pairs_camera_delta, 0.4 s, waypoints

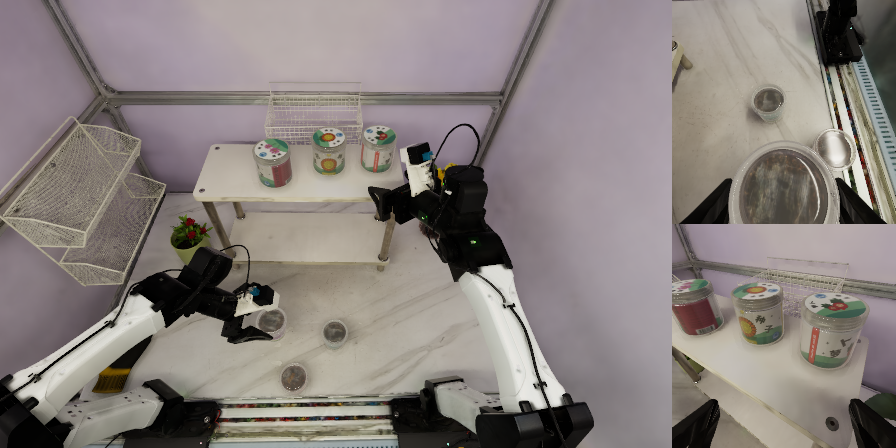R 116 -85 681, -51 -50 70, 85 -39 34, 91. L -148 215 720, 75 44 49, -4 78 -63, 69. Camera 885, 1 -64 -77

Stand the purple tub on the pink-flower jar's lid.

R: position x=-35 y=+47 z=-2 rotation rx=+0.7 ry=-12.3 rz=-13.4 grip=+1 | L: position x=+34 y=-79 z=-19 rotation rx=-0.7 ry=-1.7 rz=-1.8 grip=-2
